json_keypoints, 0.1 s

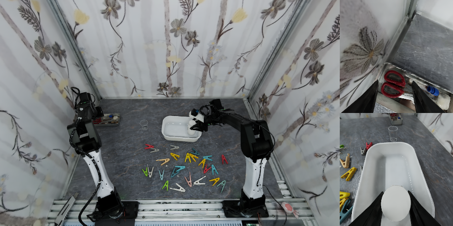R 438 -90 85, 14 77 -62, 98 -17 0, 46. L 538 546 52, 45 23 -87, 46 -89 0, 65. Camera -127 56 891, 64 -1 -77, -1 -100 0
{"right": {"points": [420.8, -182.6, 159.4, 404.8, -83.8, 85.3, 470.2, -95.3, 85.6]}, "left": {"points": [484.7, 518.9, 156.2, 557.5, 508.2, 52.3, 518.7, 584.1, 52.2]}}

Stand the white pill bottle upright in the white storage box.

{"right": {"points": [420.8, -182.6, 159.5, 412.9, -85.2, 85.3, 462.3, -94.0, 85.6]}, "left": {"points": [484.7, 518.6, 160.3, 558.1, 508.6, 56.9, 520.3, 583.7, 57.0]}}
